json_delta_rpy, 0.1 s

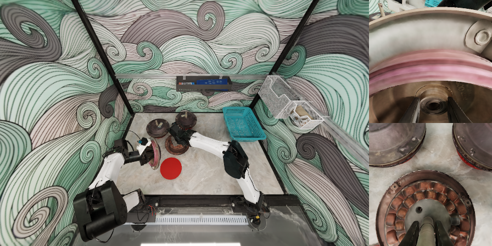R 380 110 106, 54 22 -81, 39 -92 1, 19. L 247 241 163, 41 -81 -43, -84 -52 18, 37. Camera -55 60 795, 65 0 -76, 0 -100 0

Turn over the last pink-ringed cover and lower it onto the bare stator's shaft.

{"right": {"position": {"x": -0.3, "y": -0.2, "z": -1.8}, "grip": 0.00}, "left": {"grip": 0.00}}
